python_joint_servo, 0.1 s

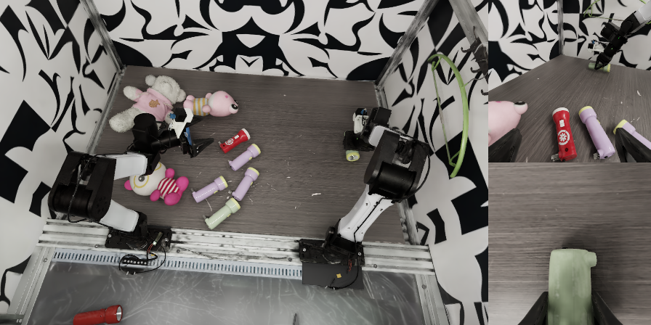R joints -18 107 62 -19 -10 -16, 408 -408 22, 46 3 -89, 1 -100 -3, 36. L joints -8 83 26 47 54 8, 322 121 172, 46 -88 -12, -89 -46 1, 86. Camera -186 -24 918, 47 1 -88, 7 -100 2
right.servo_j([-0.309, 1.865, 1.083, -0.333, -0.175, -0.273])
right.gripper.move(0.036)
left.servo_j([-0.141, 1.455, 0.462, 0.825, 0.945, 0.137])
left.gripper.move(0.086)

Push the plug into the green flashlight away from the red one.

right.servo_j([-0.310, 1.871, 1.067, -0.285, -0.165, -0.270])
right.gripper.move(0.018)
left.servo_j([-0.143, 1.453, 0.464, 0.829, 0.936, 0.134])
left.gripper.move(0.087)
